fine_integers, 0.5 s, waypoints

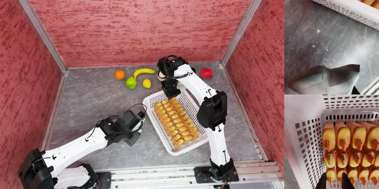R 383 -114 130, -1 0 -100, -93 -36 1, 19. L 185 85 112, 29 -28 -91, -70 -71 -1, 38. Camera -107 44 890, 56 -1 -83, -5 -100 -2
38297,-11428,12976,25844,-17715,-74,1948,18497,8531,11199,27128,-11111,5811,3811

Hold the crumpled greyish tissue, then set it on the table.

38765,-11136,13305,26055,-18022,322,1934,21731,7716,16359,25646,-5271,10257,2018
